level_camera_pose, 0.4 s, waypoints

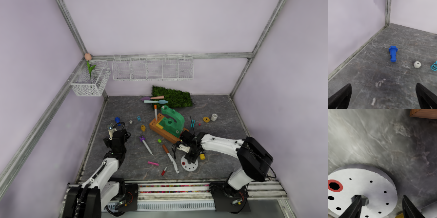R 173 863 302, -2 100 2, 52 -1 85, 56. L -312 758 413, -46 42 78, 86 -1 51, 91. Camera 888, 0 78 63, 100 0 0
R543716326498600502552499585056 L422690353454542578586499551091

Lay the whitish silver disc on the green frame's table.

R544718325499600499552501586056
